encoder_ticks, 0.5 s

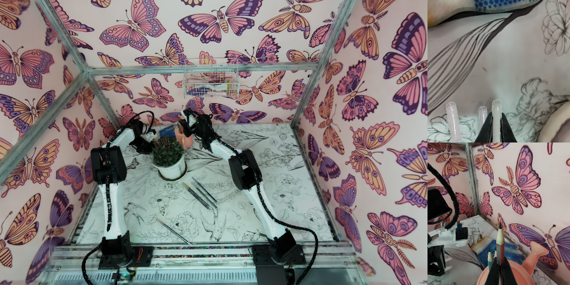R joints 31 150 125 20 -21 -2, 592 119 192, 62 78 -7, 79 -62 0, 6. L joints 4 141 118 -59 17 15, 512 293 21, 17 -29 -94, -23 -94 25, 8. Camera -119 -64 864, 64 1 -77, -1 -100 -2
2406,3749,3470,2278,1812,2020,6,2096,3649,3392,1381,2242,2223,8

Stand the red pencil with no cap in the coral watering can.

2404,3786,3477,2274,1827,2009,0,2095,3657,3400,1358,2245,2221,0
